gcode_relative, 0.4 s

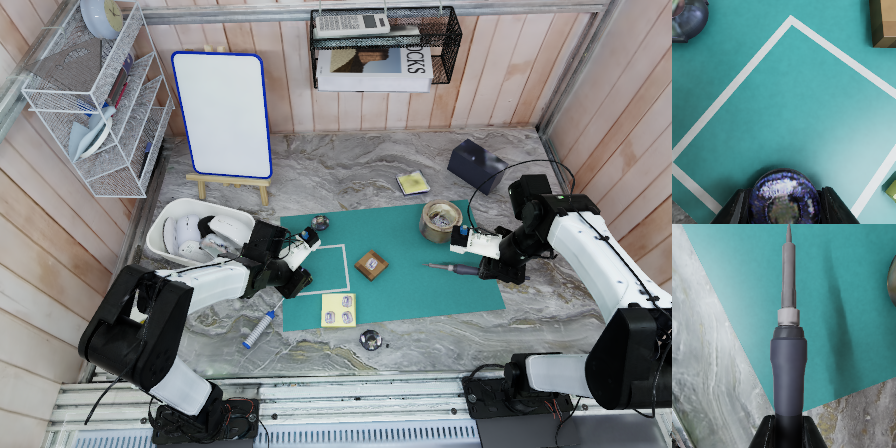R 223 -271 120, 10 25 -96, 93 -38 0, 15. L 297 115 23, 36 -43 -83, -77 -64 0, 44. Camera -141 43 871, 56 -2 -83, -7 -100 -2

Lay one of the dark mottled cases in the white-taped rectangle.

T1 G91 G1 X-0.4 Y0.6 Z0.4 A0.2 B0.0 C0.2 S0.2
T2 G91 G1 X0.6 Y-0.2 Z0.3 A-0.1 B-0.1 C0.0 S33.0
